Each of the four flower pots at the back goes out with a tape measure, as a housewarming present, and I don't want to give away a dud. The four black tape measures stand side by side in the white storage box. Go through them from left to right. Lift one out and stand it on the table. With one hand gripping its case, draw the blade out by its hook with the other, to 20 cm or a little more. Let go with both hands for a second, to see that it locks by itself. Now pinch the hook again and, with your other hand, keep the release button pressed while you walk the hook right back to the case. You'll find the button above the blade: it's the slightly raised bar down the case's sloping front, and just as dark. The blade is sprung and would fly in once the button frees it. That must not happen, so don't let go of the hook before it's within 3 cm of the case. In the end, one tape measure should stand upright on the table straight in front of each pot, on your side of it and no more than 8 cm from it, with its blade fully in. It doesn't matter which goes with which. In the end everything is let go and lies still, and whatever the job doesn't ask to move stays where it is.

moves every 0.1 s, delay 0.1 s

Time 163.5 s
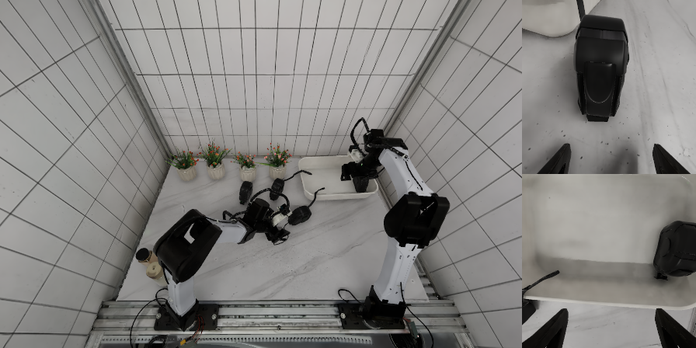C550 R603664386494596528600504509079 L527688344574562526539492408079

R553511542512507497494 L520448517508500500500
R552511542512507498491 L515460513508500498500
R553510542512507498494 L510465513509500496500
R536505532510504498500 L507467514510499494500
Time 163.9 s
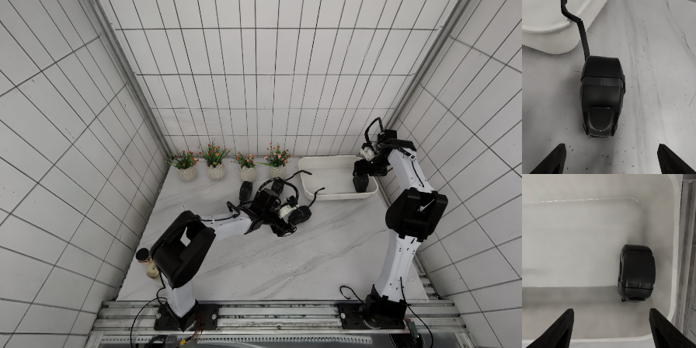C550 R620669397499593536600502500068 L530683344570567524539492408079

R518501520507502499500 L508466516511499493500
R503497511504500500500 L510464518512500492500
R497494511504499500500 L510463518512500491500
R497495510504499500500 L510464517512500491500
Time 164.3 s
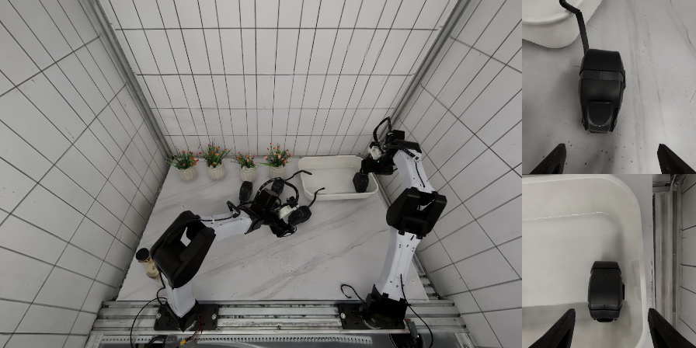C550 R626669400501592539600500497068 L530683345569568524539492408079

R497499507 L509468514511500492500
R498501506 L507473510509500494500
R499501505 L505478508507500495500
R499500504 L503486505505500497500
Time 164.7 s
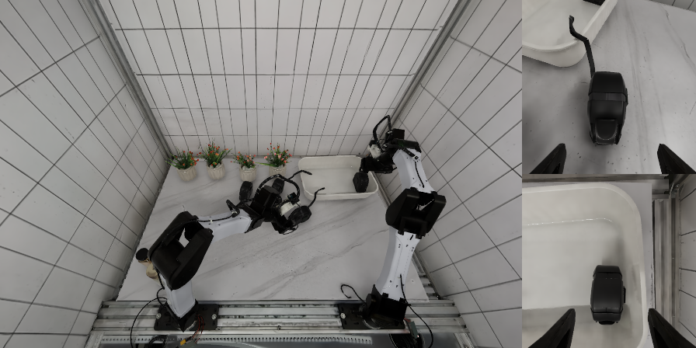C550 R625670401500592540600501498068 L532676348573562529539497408079

R500498503 L501496502
R500497502 L499503499
R500498501 L499504499
R500498501 L499505498
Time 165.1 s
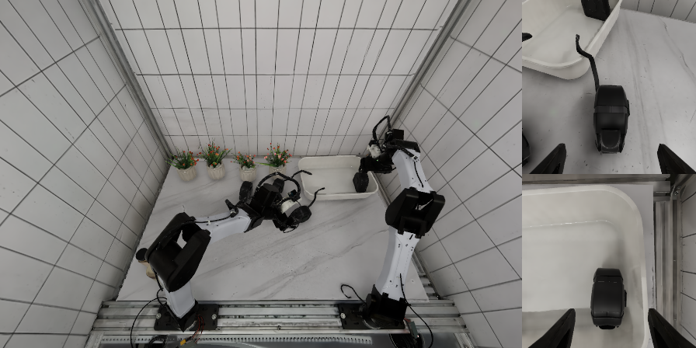C550 R625670402500591541600501498068 L532674349574560531539499408079

L499504498
L498504499
L498504499
L499504498
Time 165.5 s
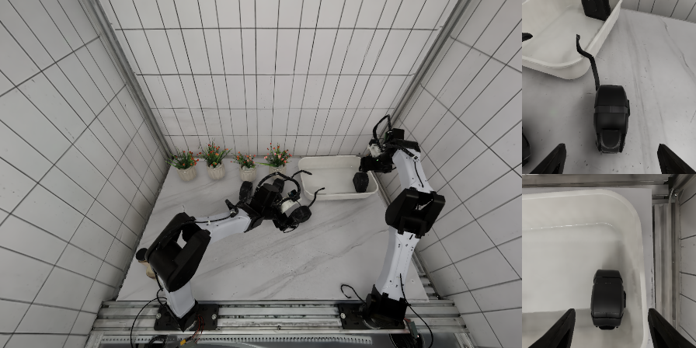C550 R625670402500591541600501498068 L533675349574560531539499408079

L499504498
L499504498
L499504499
L499504498
R498511496497501500500 L508515502
R496521494495502500500 L518525506
R497532497493502500494 L525534510498499501500
R500538500493502500494 L531535512
R504536505495503499500 L531525513
R506535508497503499500 L531515516502498497500
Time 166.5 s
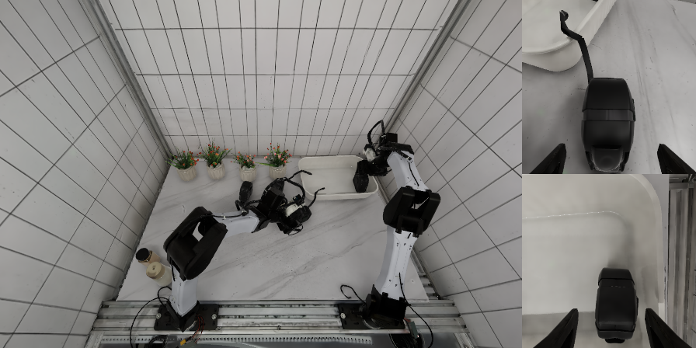C550 R623679402498594535600502498063 L539687350572564528538498408079

R505523508499503498500 L524507515502498496500
R504512507501502498500 L518504512501498497500
R503503505502502498500 L511502508501498497500
R504500504502502498500 L508501506
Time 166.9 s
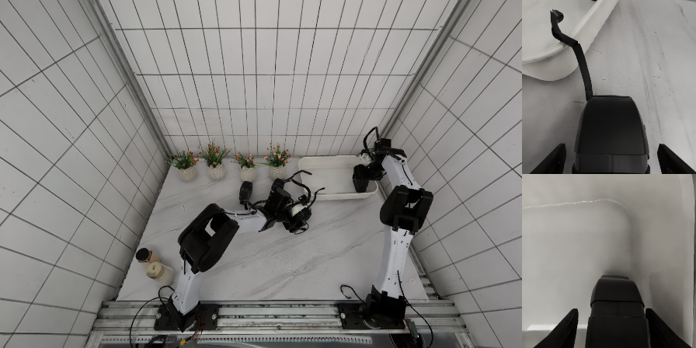C550 R623685403498594534600502498063 L543688353572562530539499408079

R504501501 L507502504
R503502499 L506504503
R503502498 L506504503
R503502497 L505504502
